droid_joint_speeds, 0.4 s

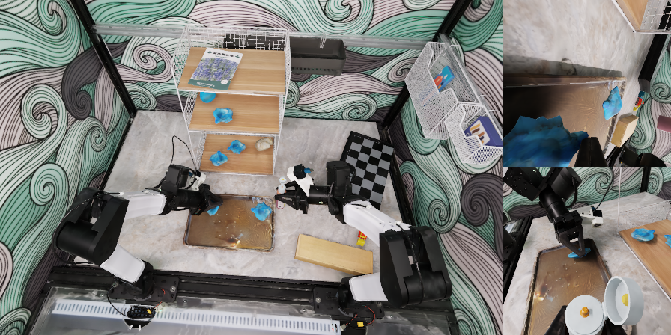R joints 12 82 37 6 -63 -26, 274 -88 158, 15 95 -29, 97 -20 -16, 28. L joints -15 90 33 4 41 -49, 281 111 56, 26 -76 -60, 21 -56 80, 0. Camera -132 -21 894, 56 3 -83, 6 -100 1

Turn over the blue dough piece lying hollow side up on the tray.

[0.00, 0.00, 0.00, 0.00, 0.00, 0.00, 1.00, -0.04, 0.07, -0.01, 0.10, -0.03, -0.03, 1.00]
